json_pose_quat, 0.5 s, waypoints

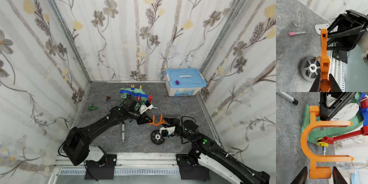R 191 -119 192, 66 65 -38, 55 -7 83, 41. L 194 -20 213, -11 -88 -47, -83 -18 53, 14. Camera -126 60 897, 63 0 -78, 0 -100 0
{"right": {"position": [0.191, -0.119, 0.192], "rotation": [0.094, 0.485, 0.675, 0.548], "gripper": 0.041}, "left": {"position": [0.194, -0.020, 0.213], "rotation": [0.476, 0.740, -0.431, 0.202], "gripper": 0.014}}

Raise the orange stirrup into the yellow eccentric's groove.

{"right": {"position": [0.176, -0.133, 0.199], "rotation": [0.091, 0.494, 0.676, 0.539], "gripper": 0.032}, "left": {"position": [0.195, -0.021, 0.209], "rotation": [0.471, 0.749, -0.419, 0.204], "gripper": 0.000}}
